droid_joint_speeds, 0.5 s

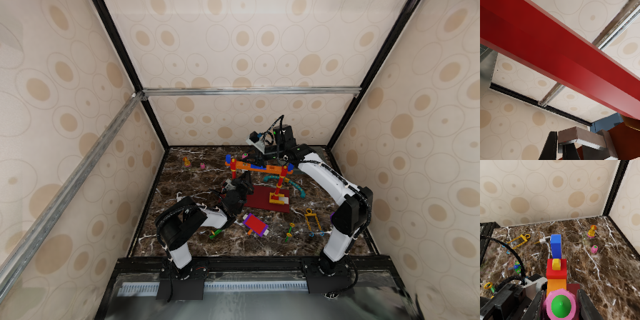R joints 30 104 100 -31 -46 -25, 368 35 331, 15 91 -38, 99 -17 -2, 27. L joints -48 98 36 71 -29 -117, 357 23 231, 94 -34 11, 9 52 85, 4. Camera -126 71 897, 65 -2 -76, -2 -100 0

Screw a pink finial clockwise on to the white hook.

[0.00, 0.00, -0.01, 0.00, 0.00, 0.00, 0.86, 0.00, 0.00, 0.00, 0.00, 0.00, 0.00, 1.00]
